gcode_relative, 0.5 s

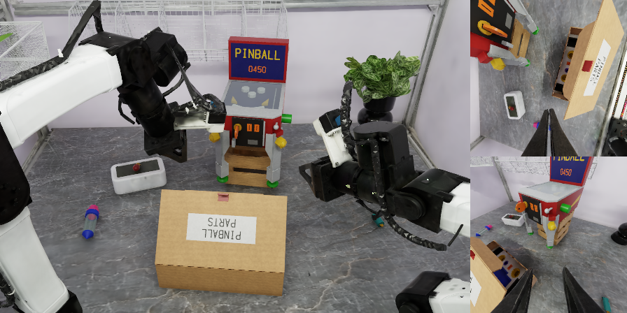R 251 -152 209, 82 43 -38, 46 -89 0, 44. L 271 102 231, 23 -29 -93, -97 -11 -21, 1. Camera -357 22 678, 81 -3 -58, -4 -100 0

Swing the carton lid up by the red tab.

T1 G91 G1 X0.0 Y0.0 Z0.0 A0.0 B0.0 C0.0 S44.1
T2 G91 G1 X5.2 Y6.6 Z-33.5 A1.5 B4.3 C2.4 S0.0
